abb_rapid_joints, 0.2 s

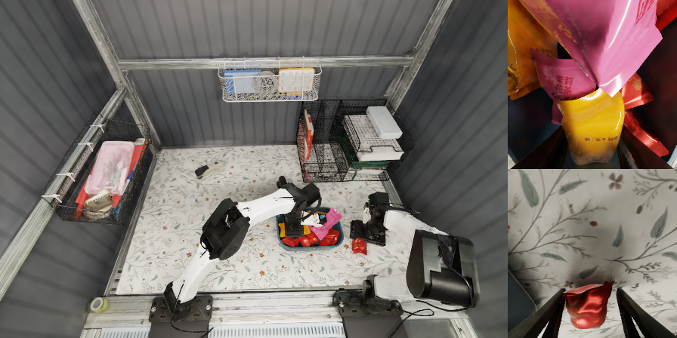R joints -14 80 36 -37 1 4, 219 -355 24, 12 -4 -99, -30 -95 1, 67. L joints -57 133 110 -62 3 37, 253 -94 47, -1 -13 -99, -100 5 0, 55. Camera -114 52 879, 63 0 -78, -2 -100 -2
T_ROB_R: MoveAbsJ [-13.6,79.9,35.6,-37.4,0.9,4.5], vmax, fine, tool0;
T_ROB_R: g_MoveTo 66.9;
T_ROB_L: MoveAbsJ [-56.6,132.7,110.2,-61.9,3.2,36.7], vmax, fine, tool0;
T_ROB_L: g_MoveTo 54.9;

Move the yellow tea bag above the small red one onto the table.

T_ROB_R: MoveAbsJ [-13.3,77.1,40.7,-46.2,1.0,5.4], vmax, fine, tool0;
T_ROB_R: g_MoveTo 67.9;
T_ROB_L: MoveAbsJ [-56.5,130.4,113.3,-67.4,3.1,35.8], vmax, fine, tool0;
T_ROB_L: g_MoveTo 14.0;
